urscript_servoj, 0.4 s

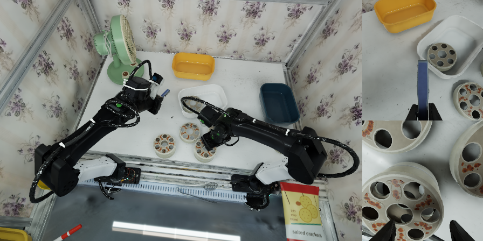R joints 51 82 54 -58 0 20, 149 -108 81, 7 8 -99, 54 -84 -4, 57. L joints -31 62 51 -27 2 0, 288 130 209, 66 -41 -63, -52 -85 0, 10. Camera -196 8 894, 49 3 -87, 7 -100 0
servoj([0.8831, 1.4298, 0.9467, -1.0104, -0.0012, 0.3464]) # right
rq_move(93) # right
servoj([-0.5439, 1.0866, 0.8815, -0.4716, 0.0380, 0.0066]) # left
rq_move(227) # left

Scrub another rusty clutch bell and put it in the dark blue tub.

servoj([0.8748, 1.5076, 0.9624, -1.0181, 0.0032, 0.3168]) # right
rq_move(92) # right
rq_move(255) # left
